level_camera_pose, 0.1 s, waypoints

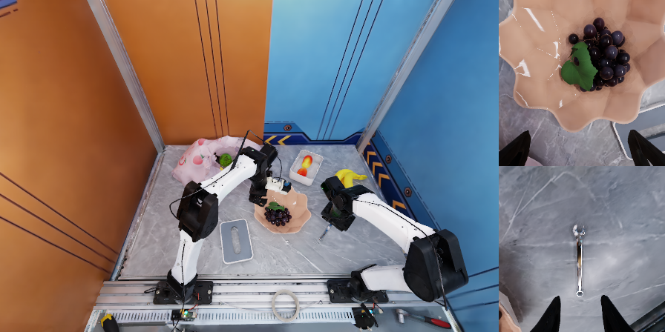R 336 781 372, 15 98 14, 73 -1 -68, 40. L 62 733 473, 22 98 4, -23 9 -97, 95. Camera 876, 0 76 65, 100 0 0
R584695343515598514573499432040 L515683368522598504477509403095

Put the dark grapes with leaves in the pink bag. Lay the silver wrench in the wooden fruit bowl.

R584695343514598514573499432040 L521681363524597500469508405095
